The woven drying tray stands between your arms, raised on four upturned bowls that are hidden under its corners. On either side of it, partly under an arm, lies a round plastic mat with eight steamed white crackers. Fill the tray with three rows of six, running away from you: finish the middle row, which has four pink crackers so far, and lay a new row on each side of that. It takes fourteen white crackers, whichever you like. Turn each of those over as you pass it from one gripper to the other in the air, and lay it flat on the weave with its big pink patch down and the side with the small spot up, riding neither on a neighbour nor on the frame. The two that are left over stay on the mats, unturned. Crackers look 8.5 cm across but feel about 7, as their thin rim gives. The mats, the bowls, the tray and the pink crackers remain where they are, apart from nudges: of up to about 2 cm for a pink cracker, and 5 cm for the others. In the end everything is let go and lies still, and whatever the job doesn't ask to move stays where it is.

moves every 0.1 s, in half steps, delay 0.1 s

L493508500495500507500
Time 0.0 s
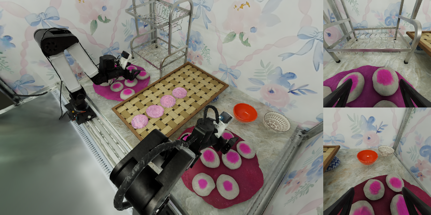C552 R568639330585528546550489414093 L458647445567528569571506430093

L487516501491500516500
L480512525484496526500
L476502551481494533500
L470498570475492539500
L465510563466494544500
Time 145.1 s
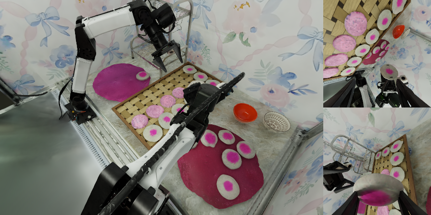C552 R531607360514526596551581471069 L511604386550570449584447509079

R376436515555458527490 L453424397440500521500
R390456503541462522490 L463432414455504515500
R417470495528472513490 L472444429472506505500
R436480493520480507490 L482456436481508499500
R461476496516488502490 L487466453488508496500
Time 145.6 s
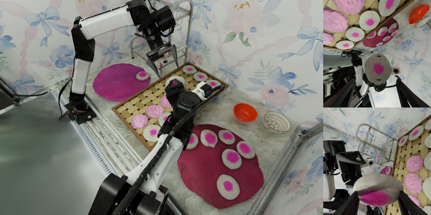C552 R512605361492509599541591495069 L506599371541562433591463520079

R477476498516492499490 L488466469490506493500
R487478501513494499490 L490466483491502491500
R488482499513496499490 L491466489493502493500
R490484500511496498490 L491466489493502493500
R490484500511496498490 L491464489494502491500
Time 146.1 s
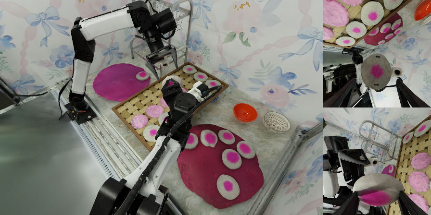C552 R510604360490506599541591498069 L506599369538562431592465520079

R492484501510496497490 L493466490495502489500
R494486501508498499490 L493468493497502490500
R497492500 L496478495497502493500
L501494498
L504504501
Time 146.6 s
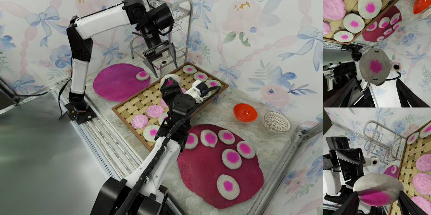C552 R509601360488501599542591504069 L504594367540558429590461520079

R502504501 L504506501
R502506501 L504506501
R502506501 L506506502
R500506500 L504506501
R502506501 L504506501
R502504501 L504506501
L504506501
L504506501
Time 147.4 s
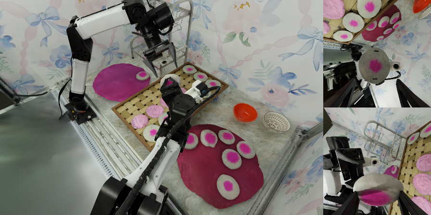C552 R509602360488502599542591504069 L505594367541558429590461520079

L503508502
L502508501
L500506500
hold
hold
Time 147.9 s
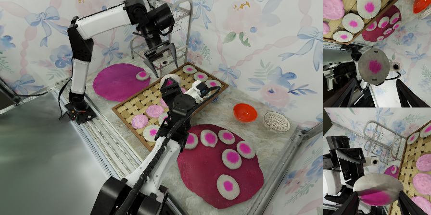C552 R509602360488502599541591503069 L505594368540558429590461520079

L505514489500500503513
L512526477498500506513
L518542464497502510507
L523554460498504513500
L522548469499504512500
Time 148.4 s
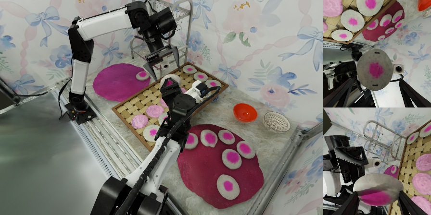C552 R509602360488502599541591503069 L507598362537558427591464518091

L520544480500502510500
L511528491501500508500
L507516497
L504508501
L503504502
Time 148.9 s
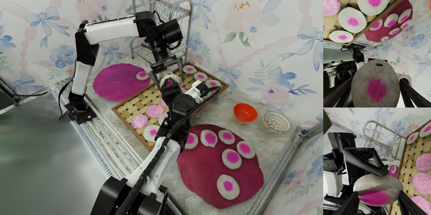C552 R509602360488502599541591503069 L509604359532559426594468516091

L503502502
L503502502
L503502502
L500504503
L500504503
hold
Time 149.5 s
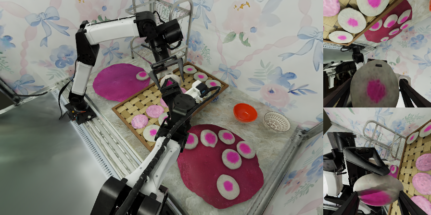C552 R509602360488502599541591503069 L509604359533560427593468516091

hold
hold
hold
L498500499500500500462
L498500499500500500462
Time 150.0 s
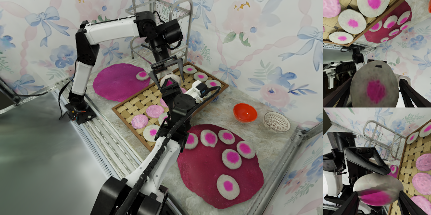C552 R509602360488502599541591503069 L510604359533560427593468516074

L498500499500500500479
L500500500498502499488
L500500500498502499489
L500500500498502499489
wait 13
R499498494501500498525 L500498507504498498490
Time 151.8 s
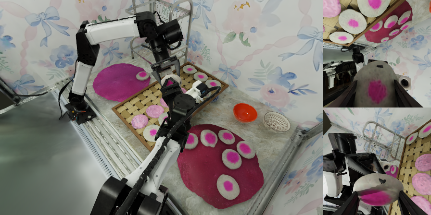C552 R510602361489502599541591502069 L509604359533560427594469516065

R501498488501502498525 L500496514505498496490
R548536470484520488518 L507500552527494483490
R598576452468540480500 L512502590548490470490
R639600447448554473500 L520510606566490463490
R651616451434556472500 L521510608578492460490
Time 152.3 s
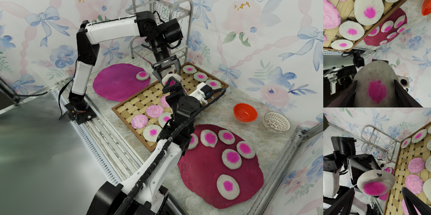C552 R519606356500510600548587491092 L511608367538566435591460512065

R650614452424550473500 L523504595585500460490
R650608448419544472500 L526500587590504461490
R638608434411536476500 L529504583593508466490
R623610421406528480500 L532508579595510470490
R606608406402518486500 L535510579596512475490
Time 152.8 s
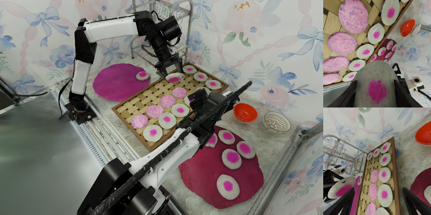C552 R548618350529546584554565446092 L516615381548581467582445483065

R593606394401512491500 L536510580597512478490
R577606383400504499500 L538514584596512485490
R562602372399496507500 L541524583597510491490
R544600362401490515500 L546534584597510498490
R531596357403486522500 L546546584596510503490
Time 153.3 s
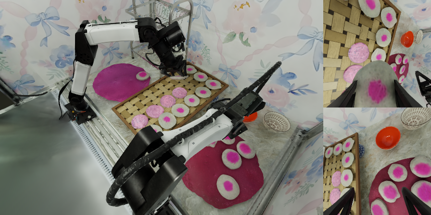C552 R568630335533579551555527421092 L523621390552586502573458446065

R516596354409484531500 L545558581593508510490
R509592357414482537500 L545558579591508514490
R507578377434492534500 L542554565572504512490
R509562398453500528500 L540548553556500508490
R493550421467502523500 L538504550540494496490
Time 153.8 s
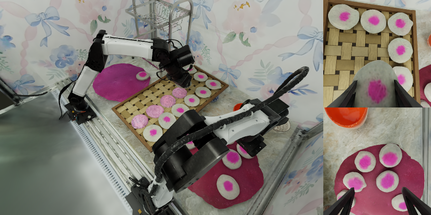C552 R577642317519597518558504419092 L529641398542585532567494426065

R485546438473504520500 L540466548528490485490
R478538452478502516500 L531444539521488481490
R476530461482502514500 L522446535517488483490
R478522465483504513500 L511460530517490487490
R478520465483504513500 L507468527514490490490
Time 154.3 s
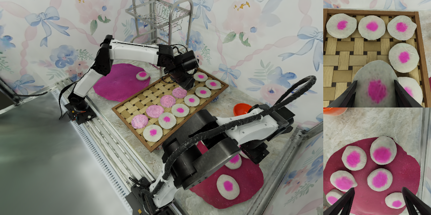C552 R578645314515598514558503419092 L533640400544582536566497425065

R477520467483504513500 L507468525514490490490
R479520468483504510500 L506468526514488490490
R483518473486504510500 L505470523511490491490
R488514479491502506500 L504474518509492491490
R490512486494502505500 L502482511506494495490
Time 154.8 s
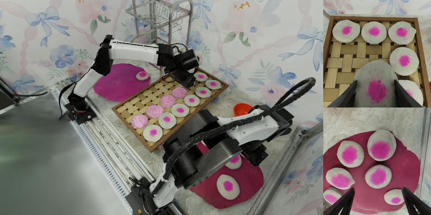C552 R577647311512599509557501418092 L534638403545579541568499427065

R493508493 L500488507502496497490
R492508497 L499490504
R494506501 L500492500
R496504502 L498494499
L498496499
